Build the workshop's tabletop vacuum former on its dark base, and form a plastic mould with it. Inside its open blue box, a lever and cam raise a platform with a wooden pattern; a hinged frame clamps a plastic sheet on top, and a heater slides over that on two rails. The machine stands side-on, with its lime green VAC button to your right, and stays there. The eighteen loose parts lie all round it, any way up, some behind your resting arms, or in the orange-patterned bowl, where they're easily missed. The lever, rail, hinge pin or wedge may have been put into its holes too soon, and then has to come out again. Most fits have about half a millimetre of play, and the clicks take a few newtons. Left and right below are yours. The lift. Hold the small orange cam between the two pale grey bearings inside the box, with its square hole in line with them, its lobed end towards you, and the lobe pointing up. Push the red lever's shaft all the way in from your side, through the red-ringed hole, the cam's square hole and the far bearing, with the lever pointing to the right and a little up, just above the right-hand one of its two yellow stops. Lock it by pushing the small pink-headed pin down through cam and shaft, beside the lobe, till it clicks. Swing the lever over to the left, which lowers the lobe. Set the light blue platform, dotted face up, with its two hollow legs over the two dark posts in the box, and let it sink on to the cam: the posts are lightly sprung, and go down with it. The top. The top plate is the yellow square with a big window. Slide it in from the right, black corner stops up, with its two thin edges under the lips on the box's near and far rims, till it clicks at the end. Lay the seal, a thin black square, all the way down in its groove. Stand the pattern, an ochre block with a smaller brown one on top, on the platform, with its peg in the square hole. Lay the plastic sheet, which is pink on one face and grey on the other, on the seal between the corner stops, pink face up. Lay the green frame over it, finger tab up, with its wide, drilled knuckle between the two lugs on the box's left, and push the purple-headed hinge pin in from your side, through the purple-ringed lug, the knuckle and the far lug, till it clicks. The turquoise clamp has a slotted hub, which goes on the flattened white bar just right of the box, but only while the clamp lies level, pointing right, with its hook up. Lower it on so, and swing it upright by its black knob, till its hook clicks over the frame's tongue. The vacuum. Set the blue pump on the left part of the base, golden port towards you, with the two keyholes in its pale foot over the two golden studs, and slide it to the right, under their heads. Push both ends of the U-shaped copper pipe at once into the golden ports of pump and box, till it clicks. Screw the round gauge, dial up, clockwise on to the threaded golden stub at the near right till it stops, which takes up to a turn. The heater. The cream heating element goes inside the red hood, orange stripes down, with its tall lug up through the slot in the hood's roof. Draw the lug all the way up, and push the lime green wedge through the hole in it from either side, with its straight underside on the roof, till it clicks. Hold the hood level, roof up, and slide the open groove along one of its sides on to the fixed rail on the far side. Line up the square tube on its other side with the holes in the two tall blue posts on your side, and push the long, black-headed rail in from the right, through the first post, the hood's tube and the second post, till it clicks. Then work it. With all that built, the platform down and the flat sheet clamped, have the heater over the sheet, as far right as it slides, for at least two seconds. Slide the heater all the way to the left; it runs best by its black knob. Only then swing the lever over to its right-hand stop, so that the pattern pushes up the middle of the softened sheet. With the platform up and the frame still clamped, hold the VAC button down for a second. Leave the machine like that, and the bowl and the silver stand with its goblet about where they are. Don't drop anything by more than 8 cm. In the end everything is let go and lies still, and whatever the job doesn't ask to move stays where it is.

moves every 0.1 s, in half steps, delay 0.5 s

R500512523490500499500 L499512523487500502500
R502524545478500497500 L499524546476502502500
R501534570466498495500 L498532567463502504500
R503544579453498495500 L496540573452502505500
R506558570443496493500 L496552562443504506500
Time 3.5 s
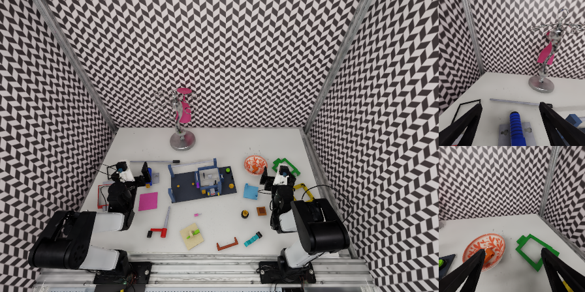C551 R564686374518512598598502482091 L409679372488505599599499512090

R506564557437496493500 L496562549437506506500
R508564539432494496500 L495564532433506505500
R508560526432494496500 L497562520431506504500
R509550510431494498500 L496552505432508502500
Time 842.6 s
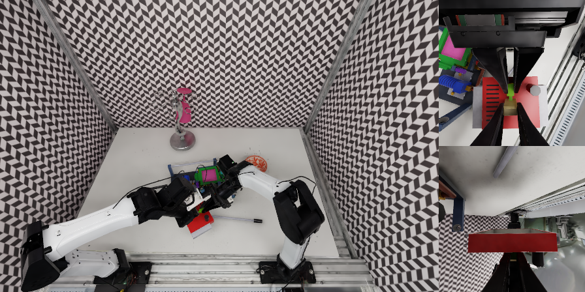C551 R483690324427547451554496416011 L480682321542587524548501412020

R492494493 L518490510504500493490
R492494493 L518490510504500493490
R492494493 L518490508504500493490
R492494493 L518490508504500493490
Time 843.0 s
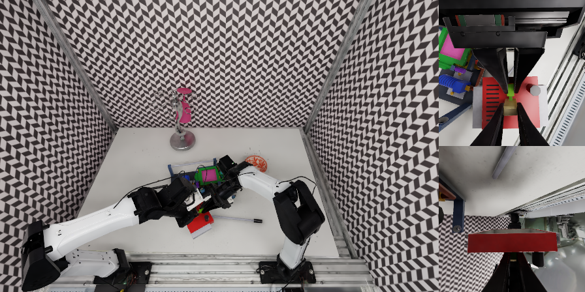C551 R482690323426547451553496415011 L480682321541588524548501412020

R494492494 L518490510504500493490
R494492494 L518490510504500493490
R493492496 L518488510504500493490
R494492494 L518488510504500493490
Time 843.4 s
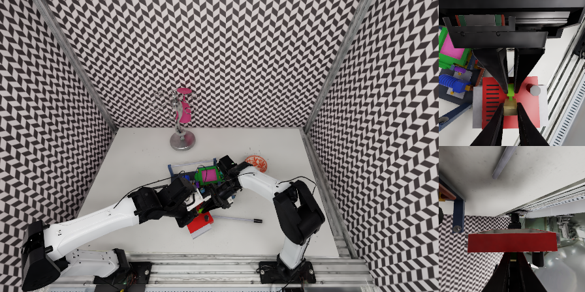C551 R482690323426547452553496415011 L480682321541588524548502412020

R494492494 L518488510504500493490
R493492496 L518488510504500493490
R493492496 L518488510504500493490
R493492496 L514490507504500495490
R493492496 L509492505
R493492496 L503494503501500496490
R493492496 L497496501
R496494499 L499496502
R501494503 L500496500
R503496503 L502496501
R505496504 L503496499
R504496506 L503496499
R504496506 L503496499
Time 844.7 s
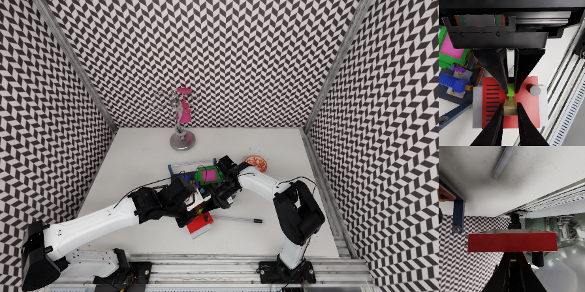C551 R482690323426548452553496415011 L480682321541588524548501412020

R504496506499500502514 L502496501
R504496506499500502511 L502496501
R504496506499500502508 L503496499
R508498509 L488506492
R507502511 L485508488496500507490
R508502509 L487508489496500507490
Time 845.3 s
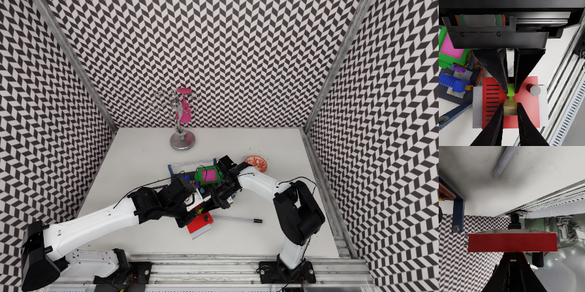C551 R482690323426548452553497415012 L480682320541588524548501412020

R506504508 L486510491495500509490
R504504508 L486510491495500509490
R508500509 L488510492496500507490
R513496511 L492508493496500505490
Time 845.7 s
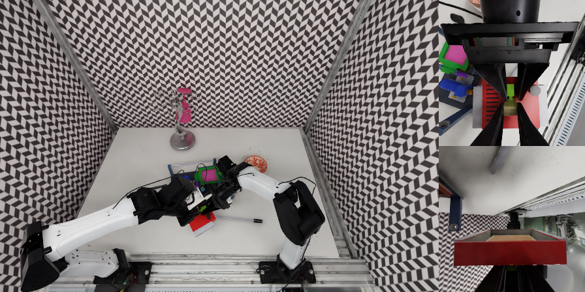C551 R482689322426546451554497416022 L482681322545585526548502412020

R520494511 L495504496
R520494509 L497502497
R523498506
R521500505
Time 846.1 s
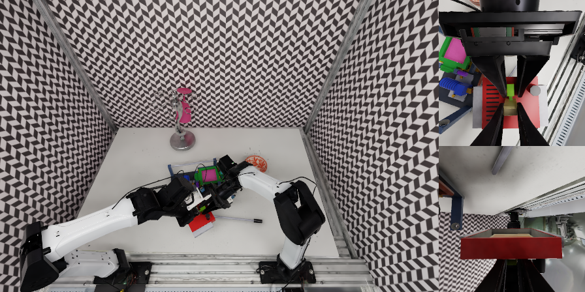C551 R482689323426546451554497416022 L481681321544586526548502412020

R521502505
R518504504495498496500
R518506504495498496500
R518506504495498496500
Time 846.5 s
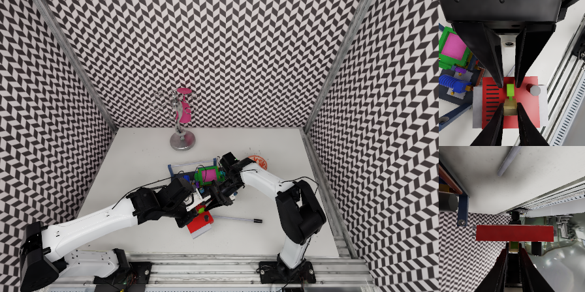C551 R485687326425546452553499415022 L480682320542587524548501412020

R518506502495498496500
R511508499495498496500
R506510496495498496500
R504512495495500496500
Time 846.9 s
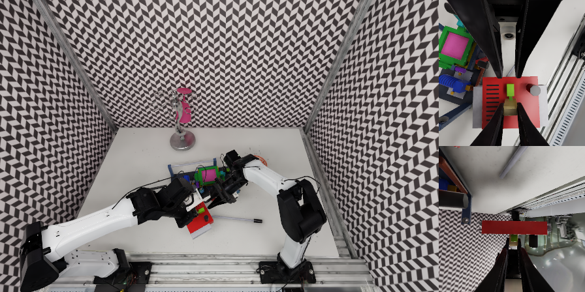C551 R488685327425547452553499415021 L480682320542587524548501412020

R501510496
R501512498
R501510496
R501510498
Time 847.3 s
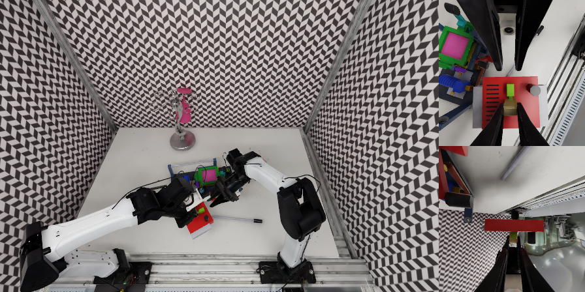C551 R490685328426547452554499416021 L480682320542587524548501412020

R501508496
R501506496
R501504496
R503504499
hold
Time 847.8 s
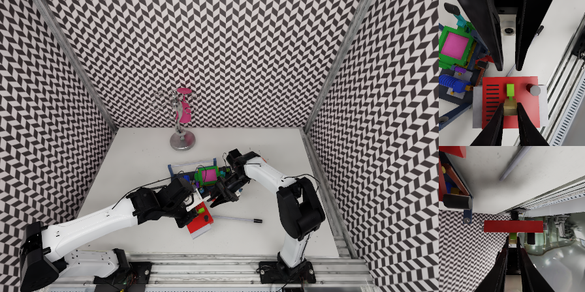C551 R490685328426547452554498416021 L480682320542587524548501412020

hold
hold
hold
hold
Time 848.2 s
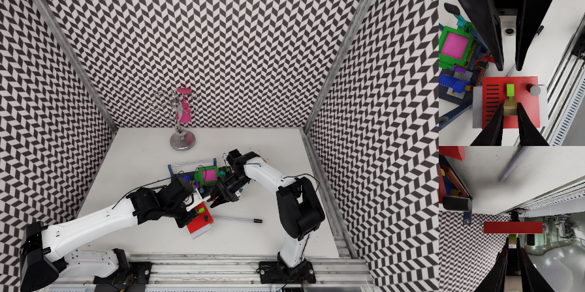C551 R490686328426547451554497416021 L480682320542587524548501412020

hold
R524502510501500498500 L505494527501508503490
R548504521501502496500 L510490552500514506490
R562510517503506486506 L511488578499522508490
R561510506507508479506 L508494583499528510490
R555510493511506474500 L500502574497534509490
R556510485512508472500 L494506568495536509490
R557506488512512472500 L490508566494538506490
R558508492512516470500 L487510568494536504490
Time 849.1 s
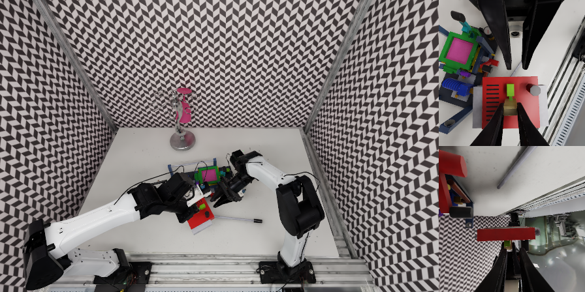C551 R495688330426548452551493414022 L481680326543587524547502412020

R543504498512512479500 L488512542492530504490
R544508500512514477500 L485516537493530502490
R550512502513516473500 L482516540492530499490
R552514501513518473500 L482516547492528497490
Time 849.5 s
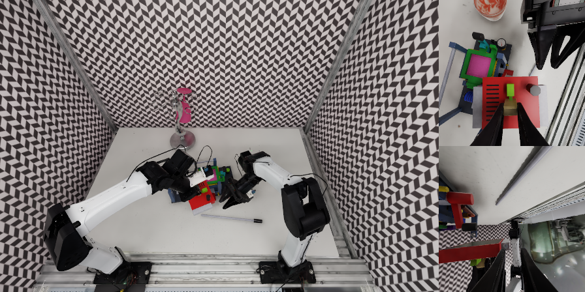C551 R504692329431557456547489412026 L482678342543588521537504407020

R561514500517522468500 L481528549492522497490
R571520501519526464500 L486540535492520499490
R580524502520530460500 L496536511490516499490
R583526505521534458500 L499526496490512499490
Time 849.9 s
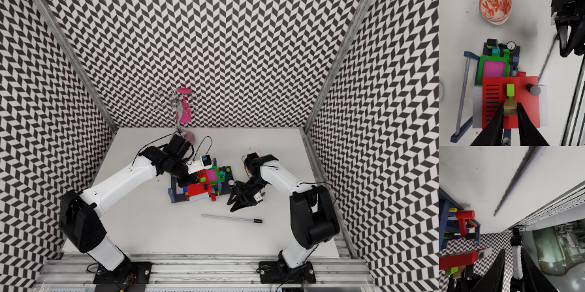C551 R512694327436567461539484409026 L480677354545588517527505404020

R583526505521536458500 L502514488492508499490
R580526506521536458500 L503510486492506499490
R559516512517526470500 L503510486492506499490
R554512514516524472500 L503510486492506499490
